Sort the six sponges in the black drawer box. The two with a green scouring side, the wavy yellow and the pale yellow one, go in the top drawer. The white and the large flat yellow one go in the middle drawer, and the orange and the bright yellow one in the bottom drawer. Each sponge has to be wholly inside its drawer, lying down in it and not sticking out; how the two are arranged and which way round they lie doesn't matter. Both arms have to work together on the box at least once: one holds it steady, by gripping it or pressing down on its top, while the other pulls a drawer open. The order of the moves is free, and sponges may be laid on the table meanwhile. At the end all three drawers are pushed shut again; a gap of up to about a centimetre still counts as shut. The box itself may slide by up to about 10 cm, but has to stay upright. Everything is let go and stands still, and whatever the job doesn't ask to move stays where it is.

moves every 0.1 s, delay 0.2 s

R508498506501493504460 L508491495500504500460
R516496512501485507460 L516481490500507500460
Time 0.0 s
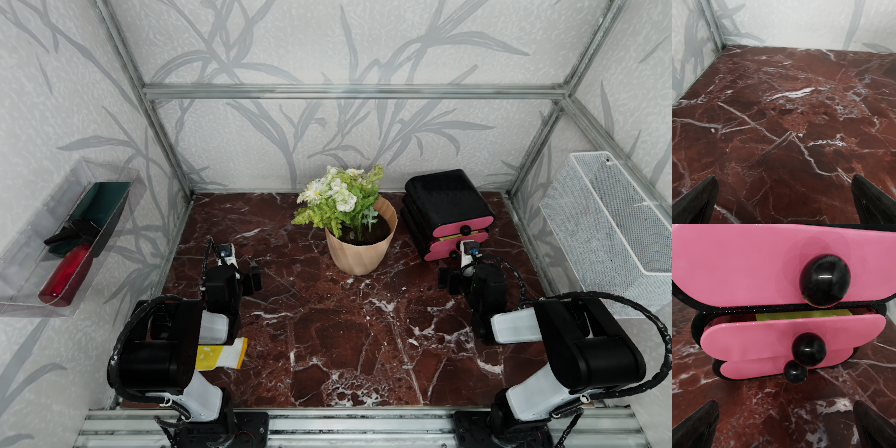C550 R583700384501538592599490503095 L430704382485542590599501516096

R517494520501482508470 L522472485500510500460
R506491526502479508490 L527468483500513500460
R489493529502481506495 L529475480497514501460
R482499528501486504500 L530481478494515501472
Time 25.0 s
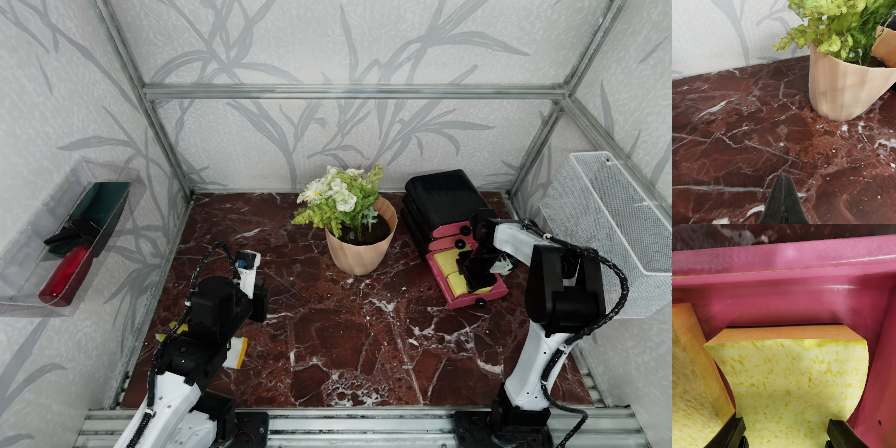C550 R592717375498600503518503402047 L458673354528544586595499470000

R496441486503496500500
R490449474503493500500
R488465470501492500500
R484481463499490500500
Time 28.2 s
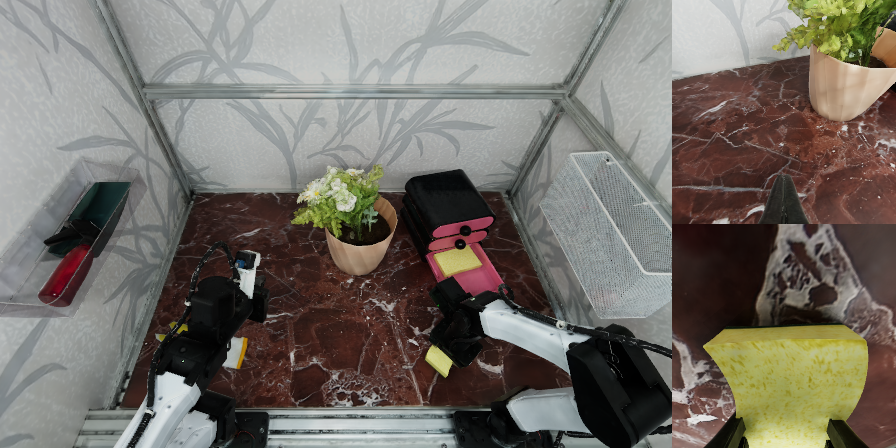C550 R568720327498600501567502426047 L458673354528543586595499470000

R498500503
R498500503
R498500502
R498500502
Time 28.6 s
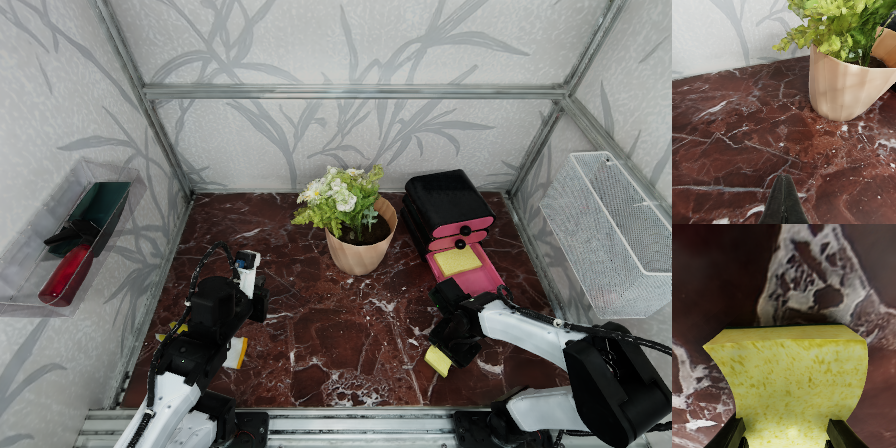C550 R568721328498600502567503426047 L458673354528543586595499470000

hold
hold
hold
hold
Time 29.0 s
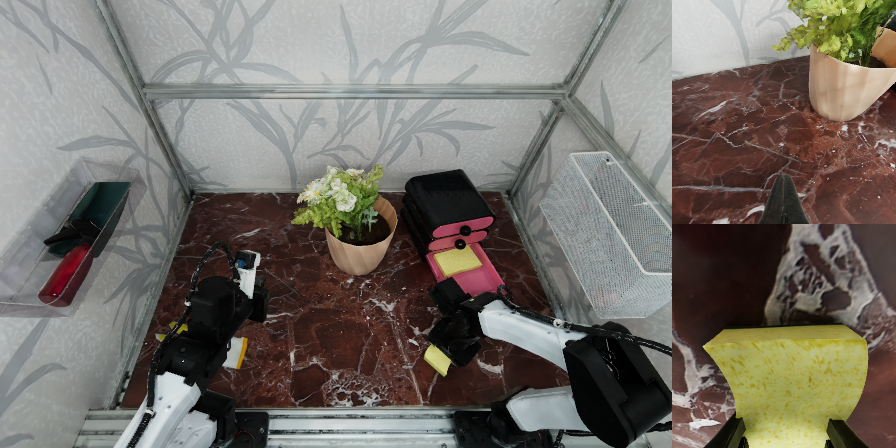C550 R567721328497600503568504427047 L458673354528543586595499470000

hold
hold
hold
R501500499500500500534
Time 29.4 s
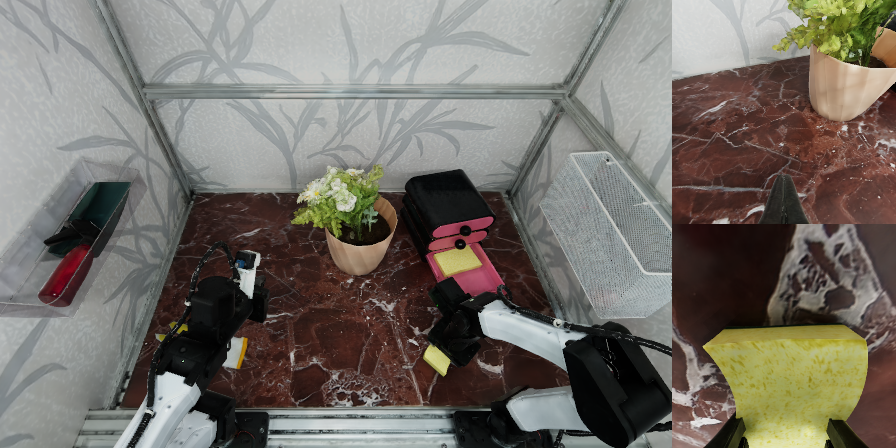C550 R567721328496600503568504427047 L458673354528543586595499470000

R501500499500500500534
R501500499500500499520
hold
hold
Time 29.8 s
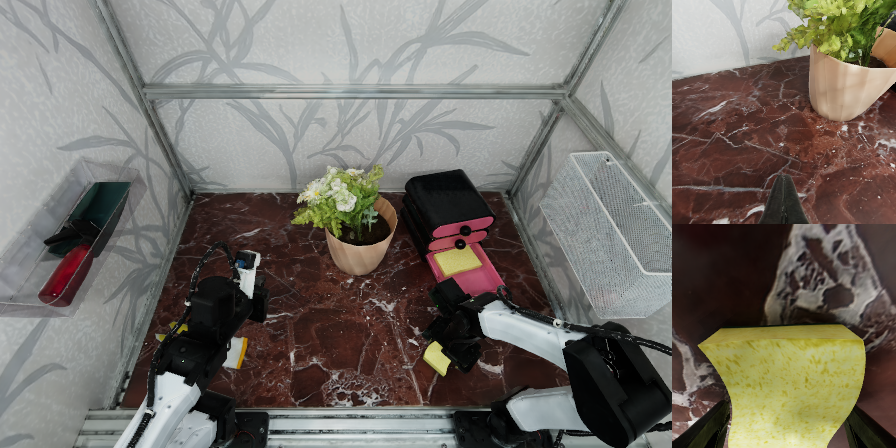C550 R567721328496600502568504427080 L458673354528543586595499470000

hold
R501482502
R501464502
R509453519505505502500
R518451534509510504500
R526463537508513504500
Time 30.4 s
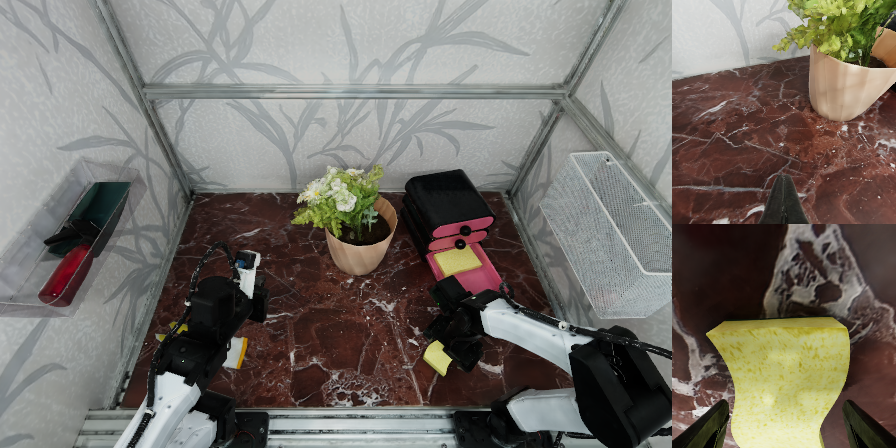C550 R567716329496600503568505427080 L458673354528543586595499470000

R524473533507511504500
R519477533508508505500
R511483525506504504500
R511483529507505505500
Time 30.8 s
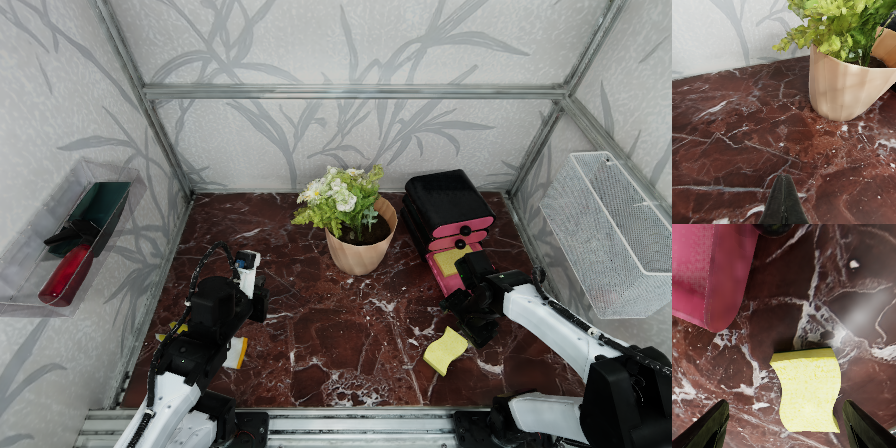C550 R575705340494599513556515418080 L458673354528543586595499470000

R513483534508506505500
R518481542510509506500
R512484535509506505500
R511486538511506505500
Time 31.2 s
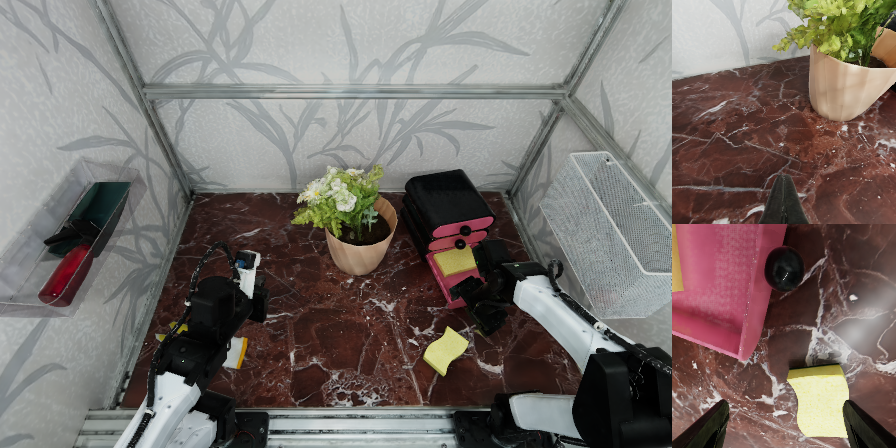C550 R580702346492598517549519415080 L458673354528543586595499470000

R513489540512507506500
R519488548513510506500
R521489553515511506500
R519489553515510506500
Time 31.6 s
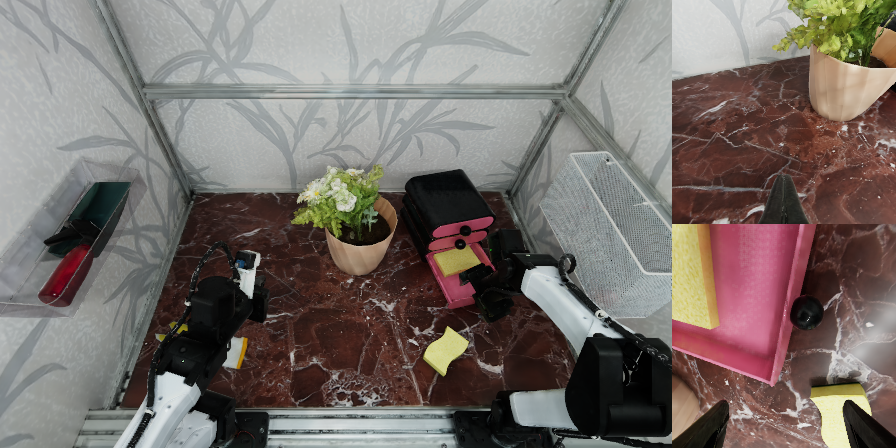C550 R586700356489596525538527412080 L458673354528543586595499470000

R517490549515510506500
R513490543513509505500
R508493538511506504500
R504496534510504503500
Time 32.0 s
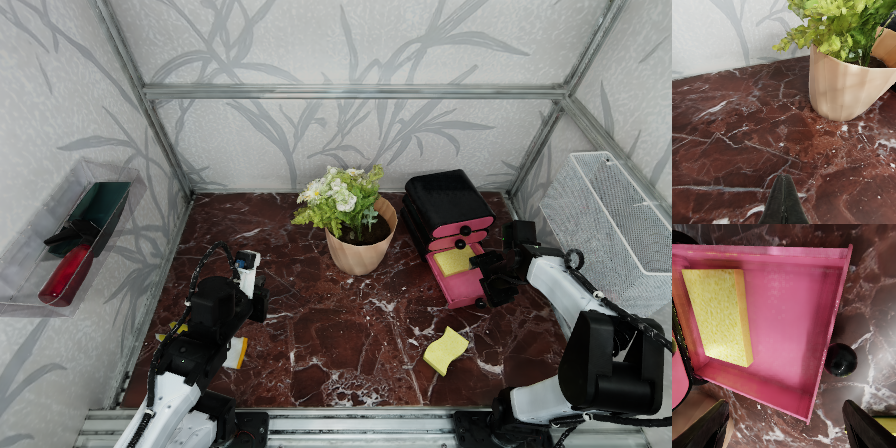C550 R593700367489593535527536411080 L458673354528543586595499470000

R503498530508503502500
R502498527507503501500
R502497525507502501500
R502495524507502501500
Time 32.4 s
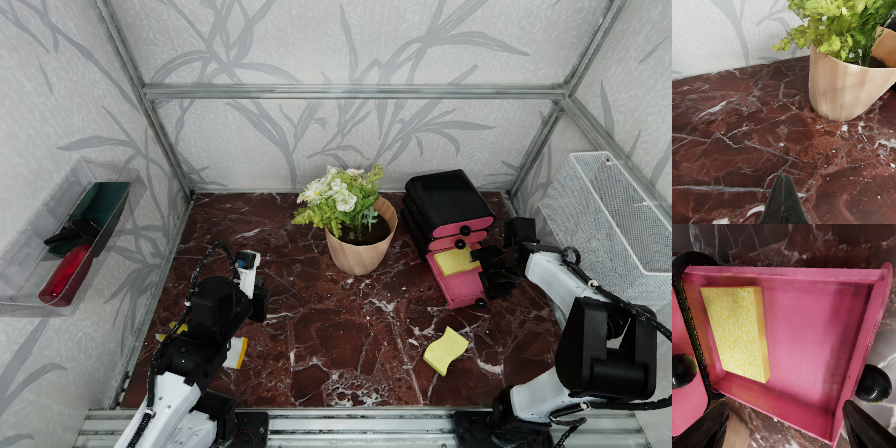C550 R594701372488592539523540412080 L458673354528543586595499470000

R502495523507502501500
R501495523507502501500
R501495522506501501500
R501494519506501501500
